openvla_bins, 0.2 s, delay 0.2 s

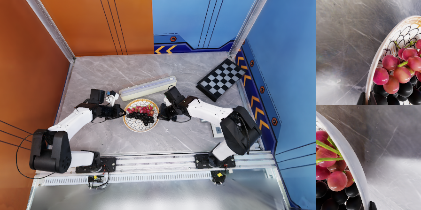R 7 66 894, -59 34 73, 79 41 45, 4. L -188 46 911, 62 12 78, 78 -23 -58, 4. Camera 900, -1 -47 -88

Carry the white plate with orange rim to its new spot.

152 120 134 129 127 129 0 153 120 134 129 126 128 0
